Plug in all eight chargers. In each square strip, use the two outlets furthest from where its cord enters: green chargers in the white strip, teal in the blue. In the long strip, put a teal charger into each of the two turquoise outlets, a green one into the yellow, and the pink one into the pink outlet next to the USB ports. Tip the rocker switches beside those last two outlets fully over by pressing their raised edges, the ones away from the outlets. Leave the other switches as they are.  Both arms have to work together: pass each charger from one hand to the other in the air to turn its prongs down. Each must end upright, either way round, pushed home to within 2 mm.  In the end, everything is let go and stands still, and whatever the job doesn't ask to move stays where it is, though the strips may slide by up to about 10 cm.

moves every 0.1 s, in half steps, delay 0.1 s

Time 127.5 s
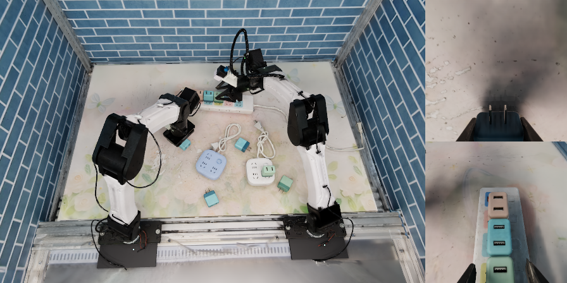C563 R507709413418557509509498600047 L471724366494600506565499576040

R487342506535494520500 L511456505509502493490
R485356506531492520500 L509466507509500495490
R488334502535494520500 L517454504511502491490
R488340502535494520500 L517454506511502491490
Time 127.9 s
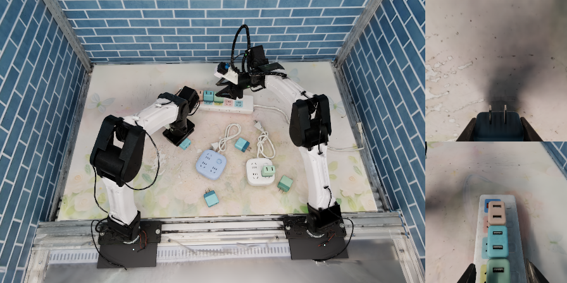C563 R507704413418556511509495599047 L472721365496600507565497576040

R486342502535494520500 L515456506511502491490
R486350502533492520500 L511464507509502493490
R491350481539488517500 L526456497504504487490
R491358481537488517500 L524458499504504487490
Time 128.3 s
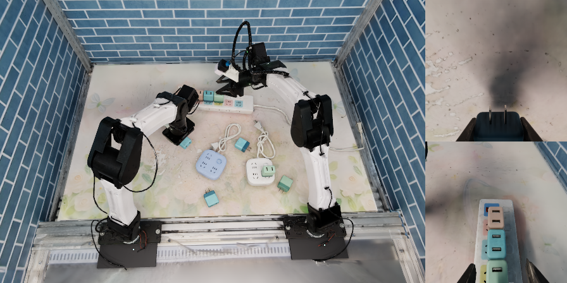C563 R508700413417555512509492599047 L472719365498600508565495576040

R495346464543484517500 L537444491504508481490
R491348477543484519500 L534446500508506483490
R496362454546480514500 L548442494505510477490
R500374437548474510500 L555442489503512473490
